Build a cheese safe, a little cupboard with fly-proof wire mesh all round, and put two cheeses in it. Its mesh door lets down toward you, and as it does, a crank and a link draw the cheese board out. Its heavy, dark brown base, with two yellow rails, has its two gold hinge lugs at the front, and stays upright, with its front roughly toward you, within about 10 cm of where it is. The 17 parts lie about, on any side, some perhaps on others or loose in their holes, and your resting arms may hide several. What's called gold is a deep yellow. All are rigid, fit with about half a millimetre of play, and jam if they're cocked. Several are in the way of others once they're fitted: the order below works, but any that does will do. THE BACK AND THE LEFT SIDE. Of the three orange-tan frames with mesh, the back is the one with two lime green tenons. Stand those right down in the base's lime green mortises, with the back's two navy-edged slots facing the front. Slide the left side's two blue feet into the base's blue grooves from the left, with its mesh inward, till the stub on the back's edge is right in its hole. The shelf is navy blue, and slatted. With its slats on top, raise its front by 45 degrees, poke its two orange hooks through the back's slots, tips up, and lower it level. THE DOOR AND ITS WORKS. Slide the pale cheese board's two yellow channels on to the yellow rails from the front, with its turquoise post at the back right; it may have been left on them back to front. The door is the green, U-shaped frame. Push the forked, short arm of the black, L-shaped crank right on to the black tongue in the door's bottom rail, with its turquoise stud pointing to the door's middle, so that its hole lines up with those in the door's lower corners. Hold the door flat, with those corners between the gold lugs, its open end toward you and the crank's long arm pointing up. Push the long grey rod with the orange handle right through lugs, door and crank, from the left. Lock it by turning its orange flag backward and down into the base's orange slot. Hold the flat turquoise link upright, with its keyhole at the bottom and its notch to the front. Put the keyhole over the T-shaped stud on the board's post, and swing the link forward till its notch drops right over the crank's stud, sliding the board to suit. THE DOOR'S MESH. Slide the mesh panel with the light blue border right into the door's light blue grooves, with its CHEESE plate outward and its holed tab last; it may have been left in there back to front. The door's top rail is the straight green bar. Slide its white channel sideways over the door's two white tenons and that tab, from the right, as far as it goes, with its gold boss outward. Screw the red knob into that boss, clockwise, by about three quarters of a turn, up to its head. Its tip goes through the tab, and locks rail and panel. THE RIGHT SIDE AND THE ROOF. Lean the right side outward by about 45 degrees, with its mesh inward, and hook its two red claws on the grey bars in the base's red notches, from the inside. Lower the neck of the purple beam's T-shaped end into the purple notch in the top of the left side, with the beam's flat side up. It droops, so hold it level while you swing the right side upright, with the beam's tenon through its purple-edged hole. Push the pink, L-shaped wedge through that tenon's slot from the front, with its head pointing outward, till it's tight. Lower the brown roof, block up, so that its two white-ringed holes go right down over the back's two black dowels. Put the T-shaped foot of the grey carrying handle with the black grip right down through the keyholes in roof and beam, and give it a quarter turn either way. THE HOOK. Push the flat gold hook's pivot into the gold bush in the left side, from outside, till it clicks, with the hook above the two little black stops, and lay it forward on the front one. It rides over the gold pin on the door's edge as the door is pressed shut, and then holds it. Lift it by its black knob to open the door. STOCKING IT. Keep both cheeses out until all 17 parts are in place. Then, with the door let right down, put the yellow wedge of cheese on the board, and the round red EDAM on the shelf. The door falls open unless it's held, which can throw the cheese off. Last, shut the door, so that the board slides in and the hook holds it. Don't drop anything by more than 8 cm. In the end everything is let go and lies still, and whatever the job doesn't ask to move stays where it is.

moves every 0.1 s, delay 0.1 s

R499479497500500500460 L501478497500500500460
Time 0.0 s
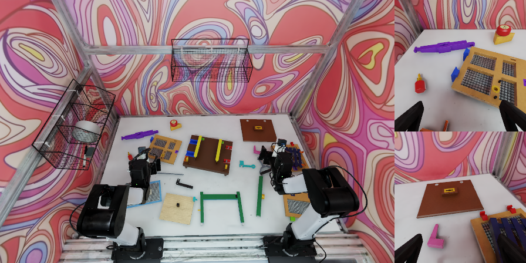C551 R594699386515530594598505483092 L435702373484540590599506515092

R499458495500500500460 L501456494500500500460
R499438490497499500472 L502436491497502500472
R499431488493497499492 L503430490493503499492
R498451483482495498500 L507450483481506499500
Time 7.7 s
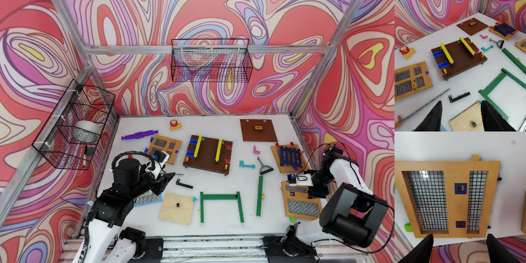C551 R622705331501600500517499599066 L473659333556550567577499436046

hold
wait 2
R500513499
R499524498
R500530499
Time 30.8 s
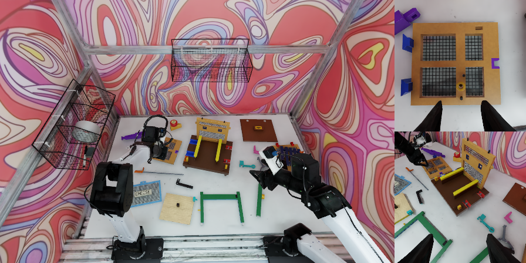C551 R555661338445552565576499565065 L451707384506586550597508475045

R502493492498500503500
R502493493
R502494494
R502493494
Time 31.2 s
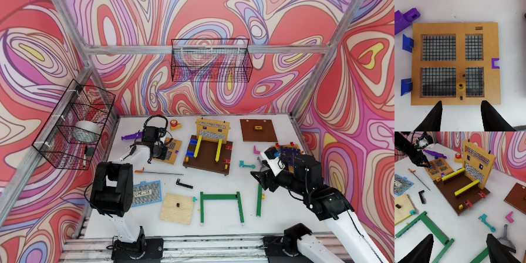C551 R556660337444552565576501565065 L451707384506586550597508475045

R502493495
R501496497
R501498498
hold
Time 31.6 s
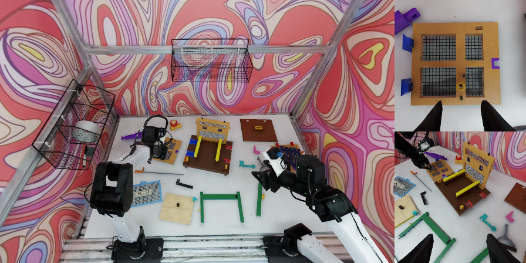C551 R556658336443551565576502565065 L451707384506586550597508475045

hold
hold
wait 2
L501511506
L501521510
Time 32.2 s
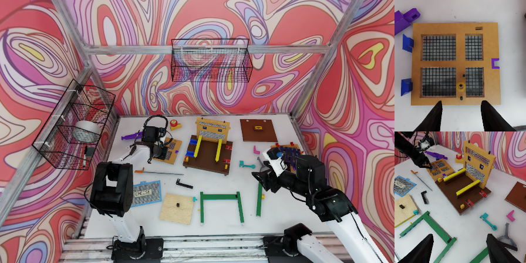C551 R556659335444551565576503565065 L451707384506586550597508475045

L501526513500500499500
L501518511
L501511512503500499500
L502507513504501499500
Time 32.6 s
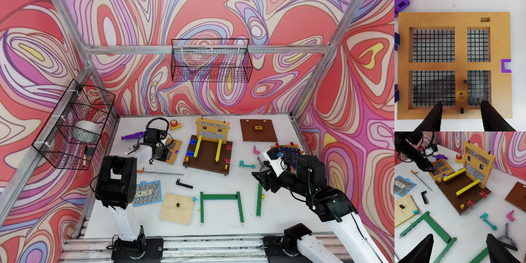C551 R556659335444551565576503565065 L451715386505588548597508475045

L503508513503501499500
L503509510
L503507509
L504506508
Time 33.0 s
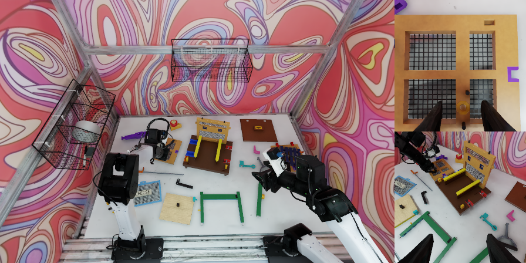C551 R556659335444551565576503565065 L451718389505587549597508476045

L504506508
L505507507
L505506506
L505503504
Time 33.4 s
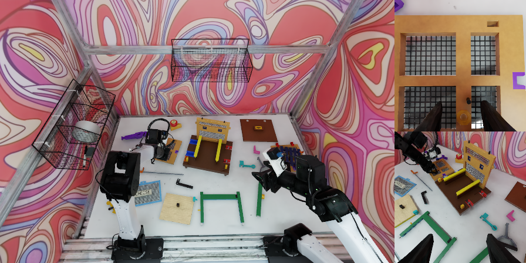C551 R556659335444551565576503565065 L451720390505587549597508476045

L505502503
L504502501
L504501501
L504502501
L504502501
L503501501
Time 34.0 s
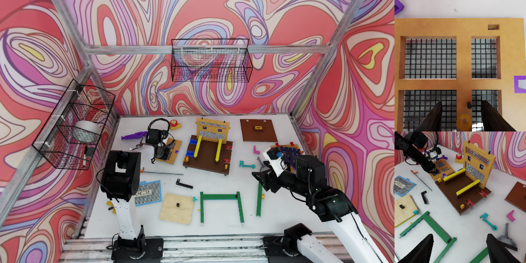C551 R556659335444551565576503565065 L451720391505586550597508476045

L502502500
L502501499
L501501499
L501501498
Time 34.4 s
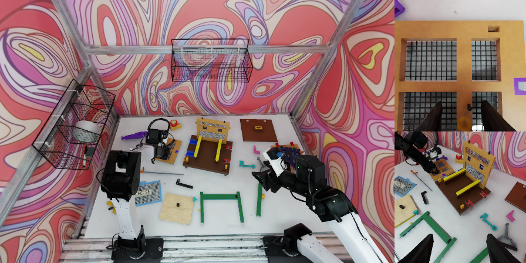C551 R556658335443551565576503565065 L451720392506586551597508476045

L501501498
L501501498
L501501498
L501501498
L501501499
hold
hold
L500501498
L500501499
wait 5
L500501499500501500460
L500501499500500500460
L500501498500500500476
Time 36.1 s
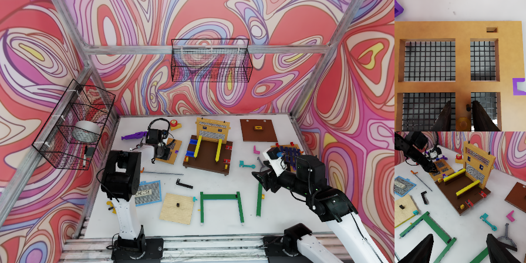C551 R556658335443551565576503565065 L452720392506586551597507475021

L499501498500500501483
L499501499500500501483
L499501499500500501483
L499497499
L499493499
L499484499
L499475499
L499463499
L499452500
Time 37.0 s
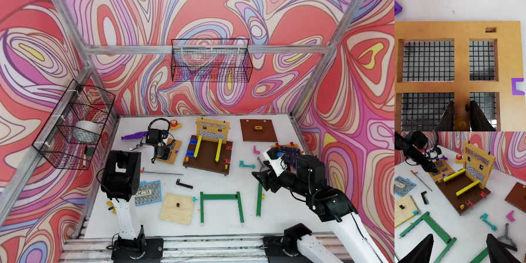C551 R556658335443551565576503565065 L452720391506587549597507475018

L499455505503500500490
L500459511506500500490
L500465514508500500490
L500468515509500500490
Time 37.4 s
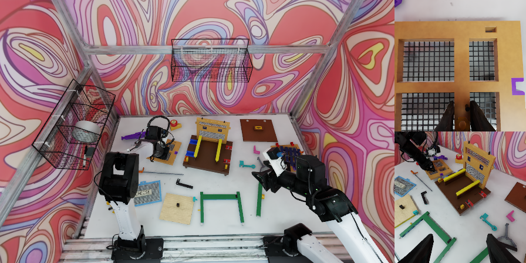C551 R556658335443551565576503565065 L452716387506590542597505475018

L500468516510500500490
L500467518511500500490
L500469518510500500490
L500477515508500500490
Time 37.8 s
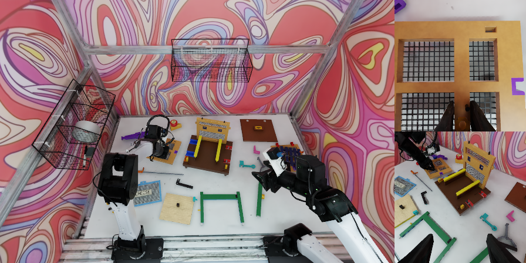C551 R556658335443551565576503565065 L452713389506589545597506475018

L500489508505500500490
hold
L499504499
L499505498
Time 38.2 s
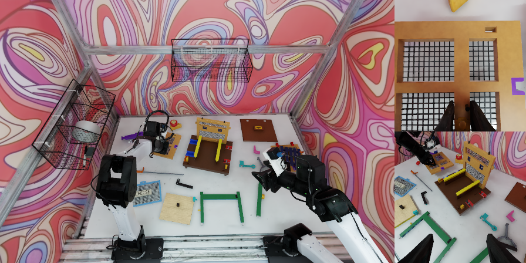C551 R556658335443551565576503565065 L452707392507586551597507475018

L499505498
L499505498
L499505498
L499504498
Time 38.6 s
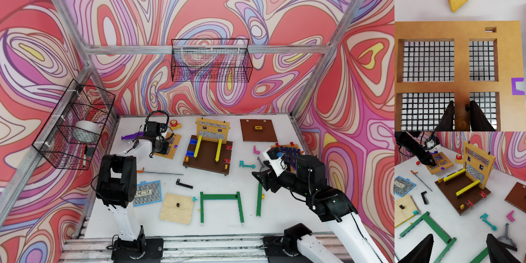C551 R556658335443551565576503565065 L452708392507586551597507475018

L499503499
L499502499
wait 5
L501496500501497493490
L503491500504493486490
L506486501506491480490
